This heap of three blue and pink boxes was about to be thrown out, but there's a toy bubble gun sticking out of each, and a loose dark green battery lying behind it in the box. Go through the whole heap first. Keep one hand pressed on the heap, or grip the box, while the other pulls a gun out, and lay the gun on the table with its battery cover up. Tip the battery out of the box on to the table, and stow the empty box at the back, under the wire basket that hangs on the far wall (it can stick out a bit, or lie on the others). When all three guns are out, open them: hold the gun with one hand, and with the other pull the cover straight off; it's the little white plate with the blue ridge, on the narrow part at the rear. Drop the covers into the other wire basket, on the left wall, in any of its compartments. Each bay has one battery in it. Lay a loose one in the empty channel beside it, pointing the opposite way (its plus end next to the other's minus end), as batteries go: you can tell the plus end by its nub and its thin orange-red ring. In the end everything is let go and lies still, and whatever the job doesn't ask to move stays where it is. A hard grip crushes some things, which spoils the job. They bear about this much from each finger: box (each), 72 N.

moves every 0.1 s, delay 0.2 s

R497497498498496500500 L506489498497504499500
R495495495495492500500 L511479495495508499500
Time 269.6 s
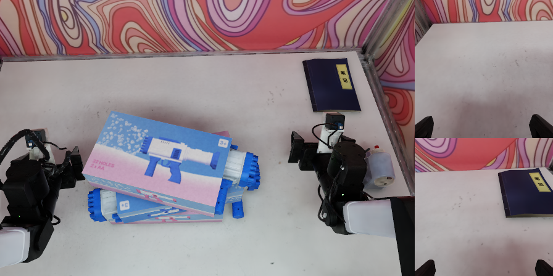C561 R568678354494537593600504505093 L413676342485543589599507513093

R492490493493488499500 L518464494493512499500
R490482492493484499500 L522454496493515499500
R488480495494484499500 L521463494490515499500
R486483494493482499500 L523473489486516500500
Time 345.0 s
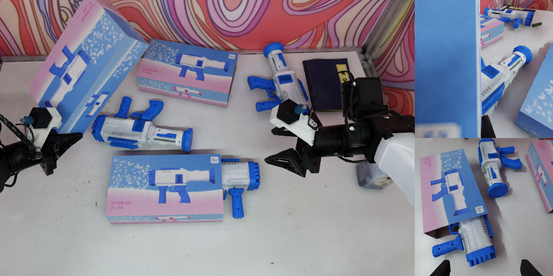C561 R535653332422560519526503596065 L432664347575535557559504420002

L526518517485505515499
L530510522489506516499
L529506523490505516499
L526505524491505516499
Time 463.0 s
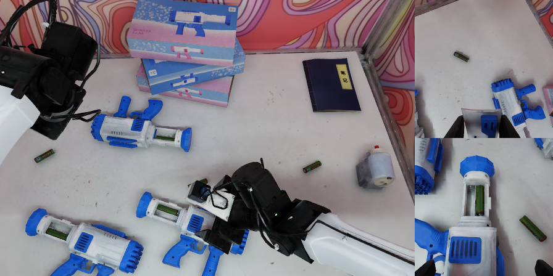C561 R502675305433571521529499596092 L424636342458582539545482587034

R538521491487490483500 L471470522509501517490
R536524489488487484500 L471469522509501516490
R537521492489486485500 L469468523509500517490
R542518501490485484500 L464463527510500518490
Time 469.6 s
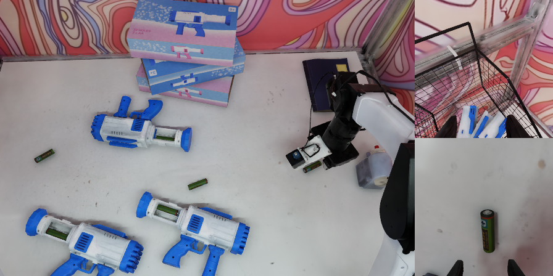C561 R574689340502600494461506592041 L366603375423540550556502583048

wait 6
R497509500500498500500 L514499496
R495518500500496500500 L528498491
R495520499500496500500 L529496489
R493525494498496500500 L536491486501503499500
R492525492498497500500 L535489483501506497500
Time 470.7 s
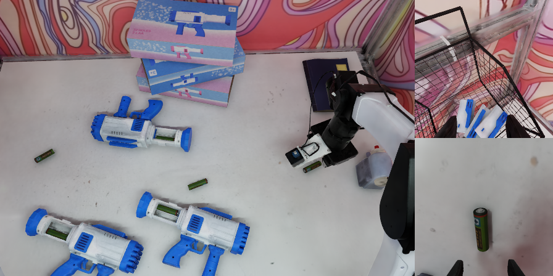C561 R574690342502600497460504592041 L369608376424542550557505582048

R493521493498498500500 L529492482499506496500
R495516494 L528500489497510494500
R497511495 L529511496494515492500
R498509494 L532523499490520491500
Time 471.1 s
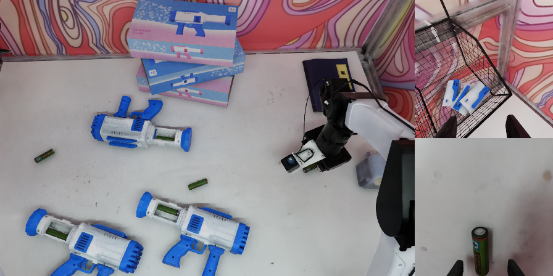C561 R572695341502600497458504591041 L381608374429544555562504578048

R498508492 L536526501488523490500
R498508491497499500500 L537523501488524491500
R499507492 L537520500488525491500
R499505496 L533521497487526492500
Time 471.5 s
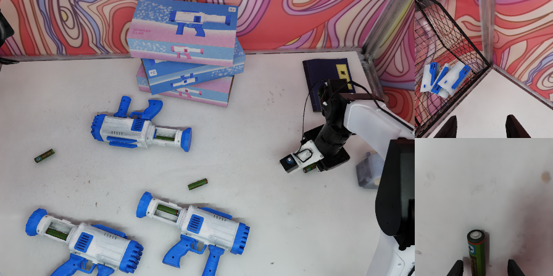C561 R572696341502600497458504591041 L389616376443556560574504567048

R500502499 L529521493486526493500
L524522489486526494500
L520521486486526494500
L514520484486526495500
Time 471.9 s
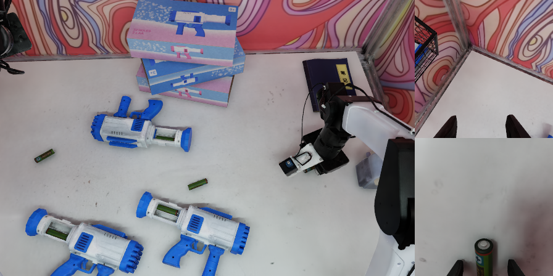C561 R572698340502600495457505590041 L398626378463568563588504548048

L510518483486526496500
L511519482486526497489
L513521482485527498489
L513525482484527499493
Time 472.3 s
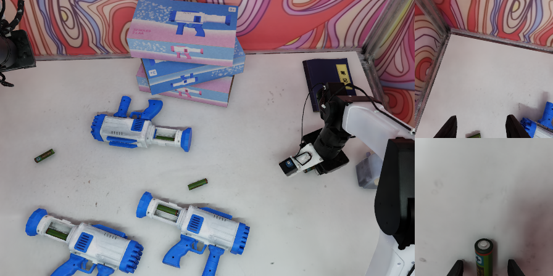C561 R572698340502600495457505590041 L401635376480578560596504526045

L512529482483527500500
L511534483482526501500
L510537484481526501500
L510536484481526502500
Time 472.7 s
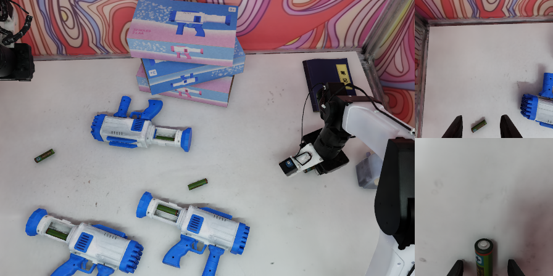C561 R572698340502600495457505590041 L404640373494585552600506502037

L509532484483526502500
L507529483484526503500
L505529482484526504500
L500529479484525505500
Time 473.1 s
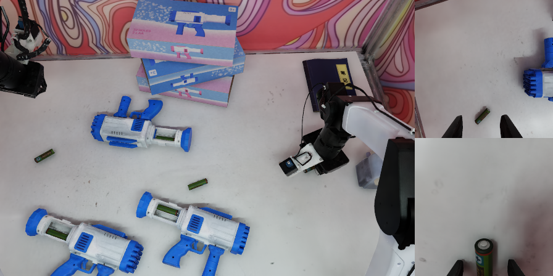C561 R572698340502600495457505590041 L407651370501592539598507481037

L497530476484525506500
L490530471484525507500
L485534466483525508500
L480538462482525509500
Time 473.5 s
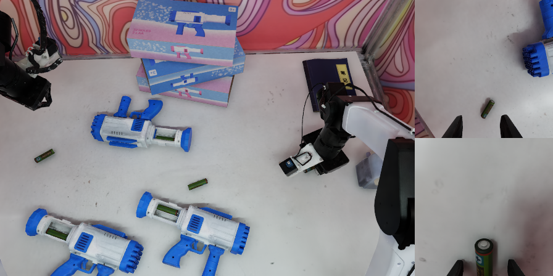C561 R572698340502600495457505590041 L408660367504597526589509455037

L477536461483525510500
L477531464486525511500
L477526467489524512500
L483511477493518509500
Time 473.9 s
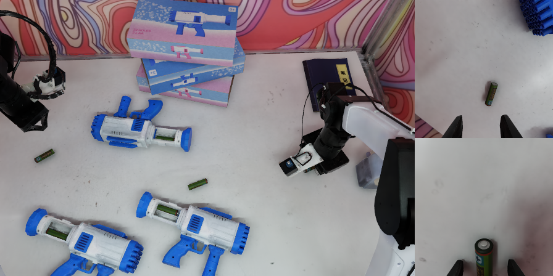C561 R572698340502600495457505590041 L403672357500600509575506435037

L487506485497513507500
L489504491500509505500
L491508488499507503500
L492509488498506502500
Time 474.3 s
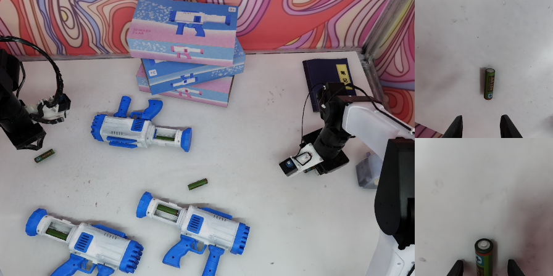C561 R572698340502600495457505590041 L400681351493600502562506422037

L493503491499504502500
L495501493499503501500
L497500493
L497500492
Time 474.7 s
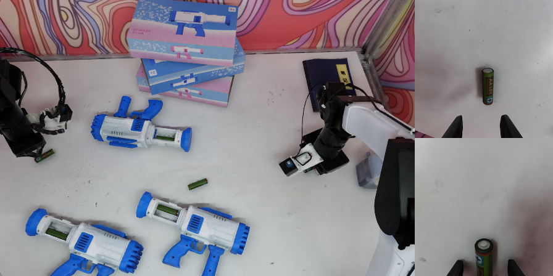C561 R572698340502600495457505590041 L398687349491600502558507419037

L498502491
L497503491
L497503491
L498501490
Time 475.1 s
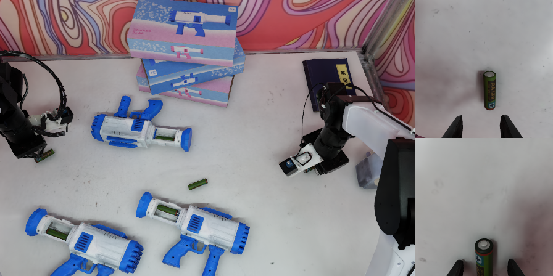C561 R572698340502600495457505590041 L398689350490599503557508418037

L498499490497500500500
L499498490497500500500
L499497490497500500500
L499497490496500499500
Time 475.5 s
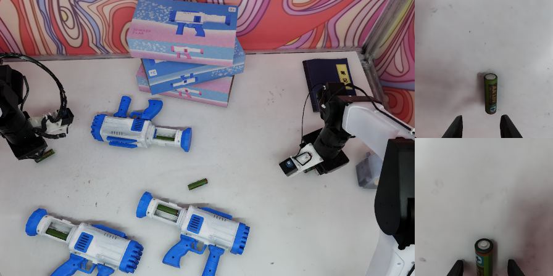C561 R572698340502600495457505590041 L397690350490599504557509418037

L499496490496500499500
L500496490497500499500
L500496493
L500495495
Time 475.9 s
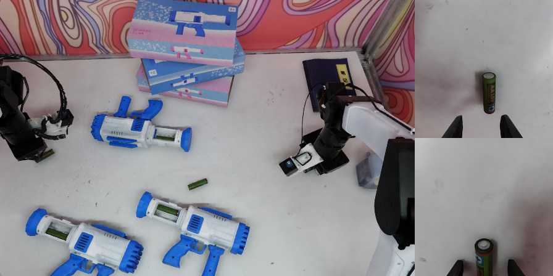C561 R572698340502600495457505590041 L397690349490599503557508418037

L501496497
L501498498
hold
hold
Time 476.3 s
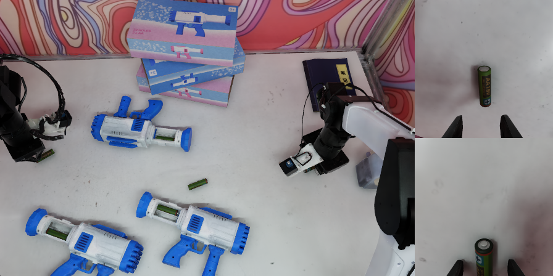C561 R572698340502600495457505590041 L397689347490599502557507418037

hold
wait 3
R500501500500500500460 L502506503502500497500
R500500500500500500460 L503511504503500494500
R500500498499500499482 L505517506504500493500
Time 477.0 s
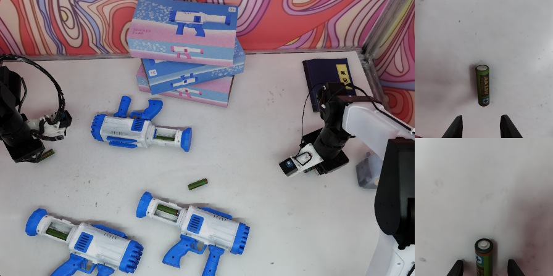C561 R572698340502600496457505590030 L397689347490599501557507418037

R500500497499500499489 L505519509505500493500
R501485497499500499489 L506519510505500495500
R501470497499500499489 L506519510504500496500
R501465497 L505517509502500498500
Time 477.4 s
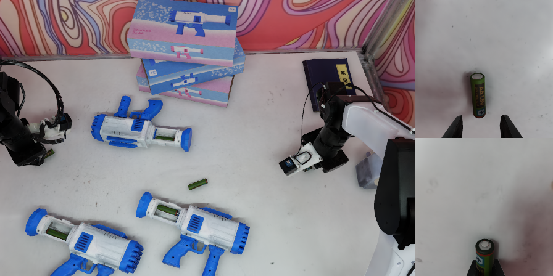C561 R572698341502600496457504590013 L398692346495600503558505419037

R489461497501503499490 L503514508
R476461492502506499490 L503513506
R472462490503508499490 L503513504
R468463490505511499490 L503513503
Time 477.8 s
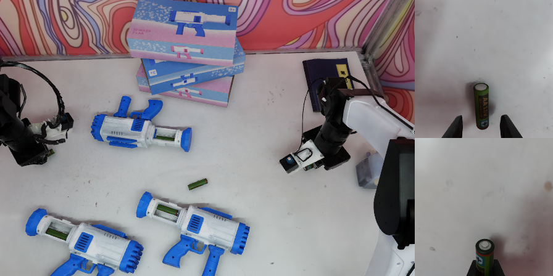C561 R570694339502600491457509590013 L399694348497600507558507419037

R468468490505514499490 L503513503
R464473487505515499490 L503513503
R473478489504513499490 L503512502
R473480487504514500490 L501507502
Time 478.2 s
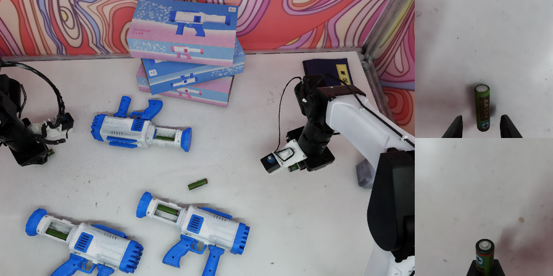C561 R558688336502600492462509592013 L399695348497600507558507419037

R472479488504515500490 L500501503
R467478486504516500490 L500500503
R472478489504513500490 L500500503
R472478489505513500490 L500500503
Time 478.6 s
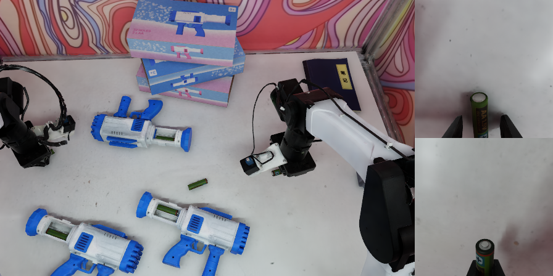C561 R548686331503600491471509595013 L399697348498600505558505419037

R470477490505515501490 L500500502
R465475490506516501490
R471476493506513501490
R470474495506514502490
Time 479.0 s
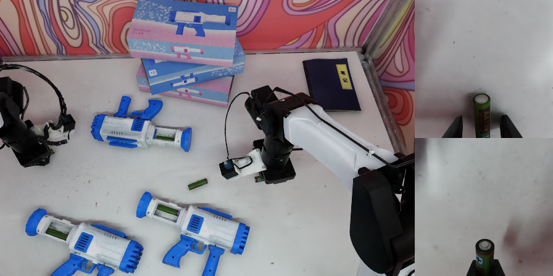C561 R537685326504599490480511597013 L399697349498600506558506419037

R468474495506515502490
R462474493506516502490
R469478494505513502490
R469481493504513501490
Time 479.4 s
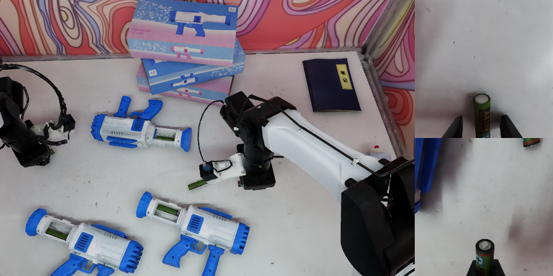C561 R527683322504600491490509599013 L399697349498600506558506419037

R469484492503515501490
R462484491503516501490
R469486493503513501490
R469486492503513501490
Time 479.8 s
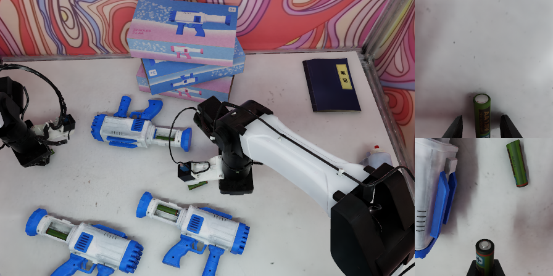C561 R516679319503600493499507600013 L399697349498600506558506419037

R469485492503515501490
R462484492503516502490
R469485493503513502490
R469485492503513502490
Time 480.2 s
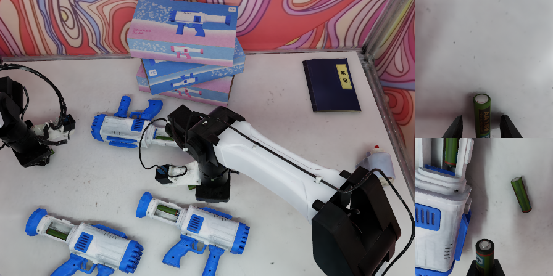C561 R505678315503600493508507599013 L399697349498600506558506419037

R468485491502514501490
R463484492502515502490
R470486493502512502490
R477492492502511502490
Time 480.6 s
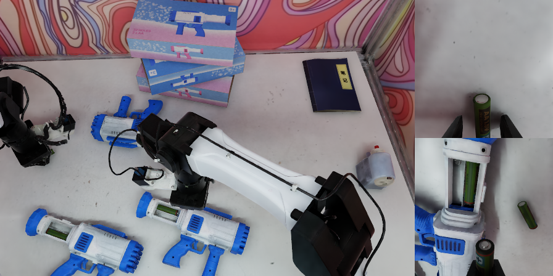C561 R494676311503600494518506598013 L399697349498600506558506419037

R482495494502511502490
R481497497502510502490
R480497499502509503490
R483495499503507503490
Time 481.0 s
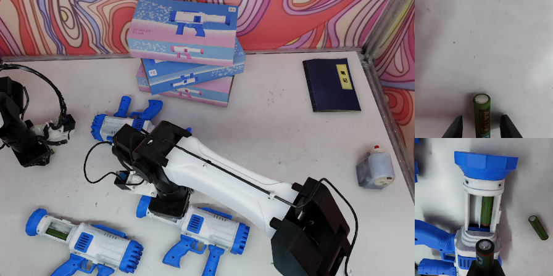C561 R487677308503600494524505597013 L399697349498600506558506419037

R489495500503505503490
R493496503503504504490
R494497505503503504490
R494500505503503504490
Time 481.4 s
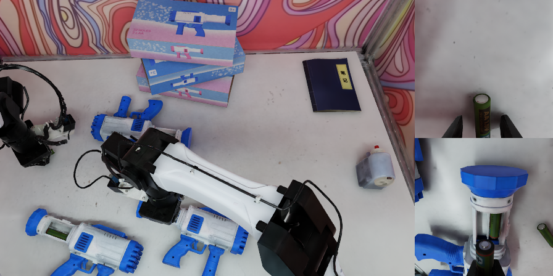C561 R483679306504600493530505595013 L399697349498600506558506419037

R495502504502503503490
R495504504502502503490
R495501504502502503490
R495499503502502503490
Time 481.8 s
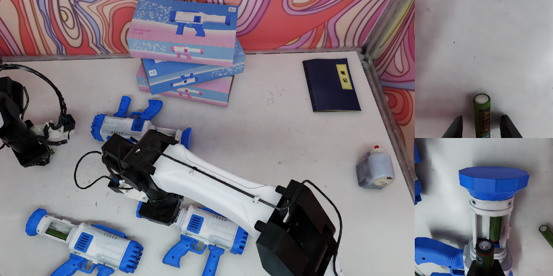C561 R483681306504600493531505595013 L399697349498600506558506419037

R495496503502502503490
R496495503502502504490
R496495503502501503490
R496495503502501503490
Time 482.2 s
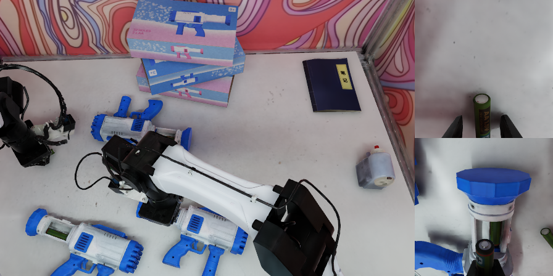C561 R482682306504600493532505595013 L399697349498600506558506419037

R496494503502501503490
R496494503502501503490
R498494502502501503490
R499494501
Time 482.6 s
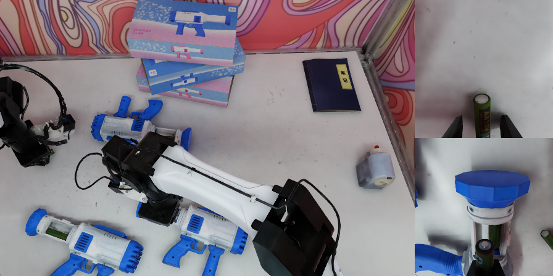C561 R482682306503600494532505595013 L399697349498600506558506419037

R500494500
R499491501
R499491501
R500493500
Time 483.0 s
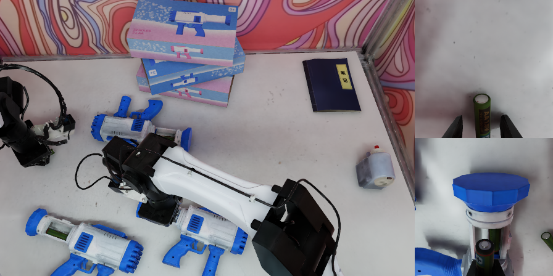C561 R482683307502600494533505594013 L399697349498600506558506419037

R500496500
hold
R501502500
R501503500
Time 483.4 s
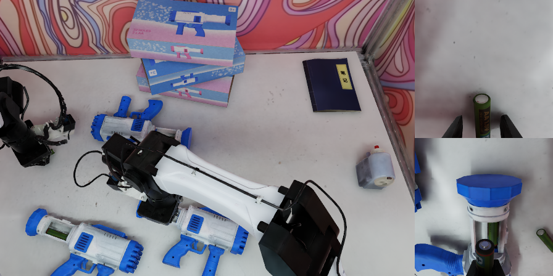C561 R481680307500600496533504594013 L399697349498600506558506419037

R501503500
R500502500
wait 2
R498508497 L500500500500500500463
R497514494 L500500500500500500463
R497514494 L500499500500500500485
R496509496 L500499499500500500488
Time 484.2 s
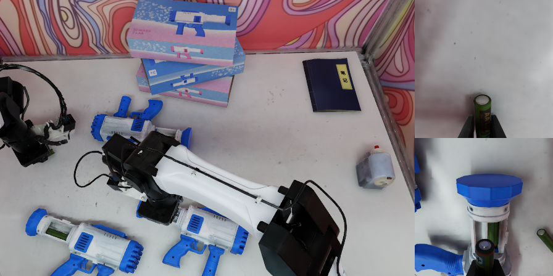C561 R481681307500600496533504594013 L399698349498600506558506419014

R495503499 L500484499500500500488
R497502500 L500469499500500500488
R498502500 L500464499
R499502500 L506456499500495499490
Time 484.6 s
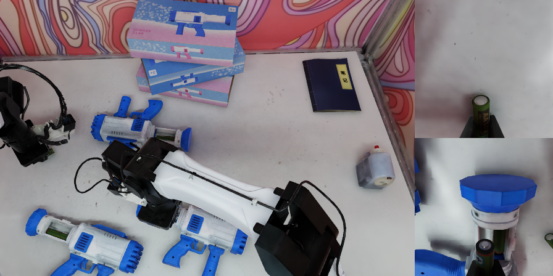C561 R481683305501600495533504594013 L399697349498600506558506419013

R499502500 L512450495499491499490
R499502499 L515447495499488499490
R499506499 L521452495499482499490
R500510499 L525461493498477498490
